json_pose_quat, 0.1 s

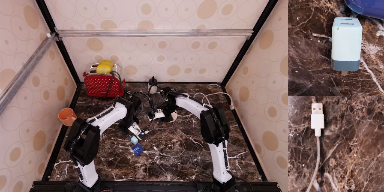R 363 -31 58, -12 43 -90, 93 38 5, 35. L 289 140 86, 3 -3 -100, -74 67 -4, 55. Camera -124 62 885, 64 0 -77, 0 -100 1
{"right": {"position": [0.363, -0.031, 0.058], "rotation": [0.174, -0.539, -0.811, -0.147], "gripper": 0.035}, "left": {"position": [0.289, 0.140, 0.086], "rotation": [0.007, -0.406, 0.914, -0.018], "gripper": 0.055}}

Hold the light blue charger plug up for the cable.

{"right": {"position": [0.351, -0.029, 0.057], "rotation": [0.200, -0.537, -0.810, -0.130]}, "left": {"position": [0.281, 0.144, 0.086], "rotation": [-0.004, -0.402, 0.915, 0.003]}}
